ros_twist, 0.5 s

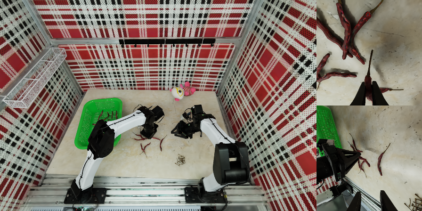R 292 -165 129, 13 69 -71, -13 -70 -70, 26. L 319 -22 46, 3 -5 -100, 82 -57 5, 8. Camera -127 -70 878, 64 0 -77, 0 -100 0

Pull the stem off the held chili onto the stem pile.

right_twist: {linear: {x: 0.013, y: 0.165, z: 0.014}, angular: {x: 0.29, y: 0.05, z: -0.20}}
right_gripper: {position: 0.026}
left_twist: {linear: {x: -0.051, y: 0.055, z: 0.067}, angular: {x: -0.52, y: -0.25, z: -0.96}}
left_gripper: {position: 0.005}
